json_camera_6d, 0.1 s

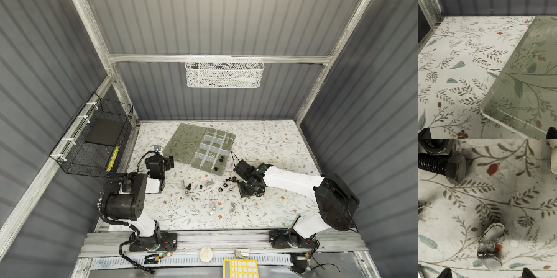R 193 269 856, -1 54 84, 99 -12 9, 56. L -268 101 947, -20 -42 88, 98 -8 19, 94. Camera 877, 0 -64 -77
{"right": {"position": [0.193, 0.269, 0.856], "rotation": [-0.149, -0.836, 0.528, 0.989, -0.120, 0.089], "gripper": 0.056}, "left": {"position": [-0.268, 0.101, 0.947], "rotation": [0.007, -0.903, -0.429, 0.979, -0.082, 0.187], "gripper": 0.094}}

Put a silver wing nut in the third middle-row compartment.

{"right": {"position": [0.194, 0.275, 0.871], "rotation": [-0.151, -0.837, 0.526, 0.988, -0.120, 0.094], "gripper": 0.057}, "left": {"position": [-0.268, 0.101, 0.947], "rotation": [0.006, -0.903, -0.430, 0.979, -0.083, 0.188], "gripper": 0.094}}
